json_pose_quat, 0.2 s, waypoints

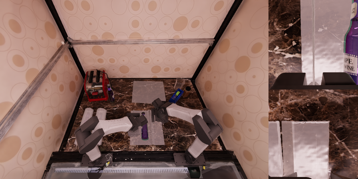R 247 -131 15, 24 4 -97, -1 -100 -4, 72. L 149 63 16, 27 -2 -96, -1 -100 1, 3. Camera -125 62 876, 64 -1 -77, -1 -100 0
{"right": {"position": [0.247, -0.131, 0.015], "rotation": [0.020, -0.993, 0.009, -0.119], "gripper": 0.072}, "left": {"position": [0.149, 0.063, 0.016], "rotation": [0.007, 0.991, -0.003, 0.135], "gripper": 0.003}}

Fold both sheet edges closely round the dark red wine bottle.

{"right": {"position": [0.246, -0.139, 0.029], "rotation": [0.001, -0.993, 0.007, -0.121], "gripper": 0.073}, "left": {"position": [0.147, 0.061, 0.011], "rotation": [0.004, 0.992, 0.000, 0.125], "gripper": 0.000}}
